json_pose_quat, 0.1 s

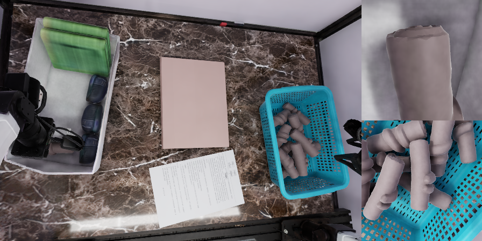R 278 -408 188, 14 13 -98, 65 -76 0, 66. L 304 444 34, -27 8 -96, -95 11 28, 41. Camera 289 202 702, 13 -22 -97, -2 -98 22
{"right": {"position": [0.278, -0.408, 0.188], "rotation": [0.036, -0.933, -0.347, -0.090], "gripper": 0.066}, "left": {"position": [0.304, 0.444, 0.034], "rotation": [0.075, 0.655, -0.742, -0.122], "gripper": 0.041}}

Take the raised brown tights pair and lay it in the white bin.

{"right": {"position": [0.278, -0.408, 0.183], "rotation": [0.036, -0.933, -0.347, -0.093], "gripper": 0.058}, "left": {"position": [0.307, 0.444, 0.034], "rotation": [0.071, 0.656, -0.742, -0.118], "gripper": 0.053}}
